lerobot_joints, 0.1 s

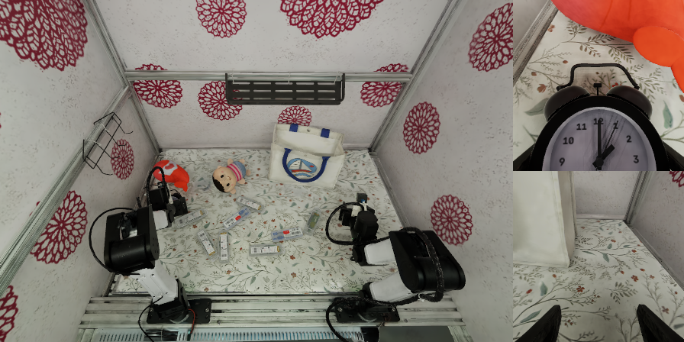R joints 0 89 11 57 14 -2, 348 -339 94, 93 -23 -30, -21 -97 12, 72. L joints 16 100 39 13 -1 0, 388 416 32, 66 19 -73, 28 -96 0, 88. Camera -128 59 886, 64 -1 -77, -1 -100 0
{"right_j1.pos": 0.5, "right_j2.pos": 88.6, "right_j3.pos": 10.8, "right_j4.pos": 57.1, "right_j5.pos": 14.3, "right_j6.pos": -2.4, "right_grip.pos": 78, "left_j1.pos": 15.7, "left_j2.pos": 99.7, "left_j3.pos": 39.2, "left_j4.pos": 13.3, "left_j5.pos": -0.6, "left_j6.pos": 0.3, "left_grip.pos": 95}

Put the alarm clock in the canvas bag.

{"right_j1.pos": 2.7, "right_j2.pos": 81.7, "right_j3.pos": 8.6, "right_j4.pos": 55.4, "right_j5.pos": 8.0, "right_j6.pos": -13.9, "right_grip.pos": 78, "left_j1.pos": 15.5, "left_j2.pos": 86.5, "left_j3.pos": 33.9, "left_j4.pos": 6.2, "left_j5.pos": -0.3, "left_j6.pos": 0.3, "left_grip.pos": 50}
